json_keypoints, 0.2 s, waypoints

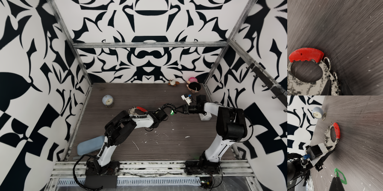R 363 -191 116, 22 90 -38, 37 -43 -82, 1. L 340 9 27, 61 11 -78, -54 -66 -52, 12. Camera -116 62 885, 62 -1 -78, -1 -100 1
{"right": {"points": [335.8, -298.5, 160.9, 358.8, -186.1, 124.4, 366.4, -195.1, 107.3]}, "left": {"points": [266.6, -4.9, 121.0, 331.1, -1.8, 18.6, 348.6, 19.7, 35.4]}}

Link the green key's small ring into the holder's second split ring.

{"right": {"points": [335.7, -298.5, 160.9, 358.8, -186.2, 124.1, 366.1, -194.9, 107.6]}, "left": {"points": [266.6, -4.8, 117.9, 333.5, 1.4, 17.9, 346.0, 16.6, 29.7]}}
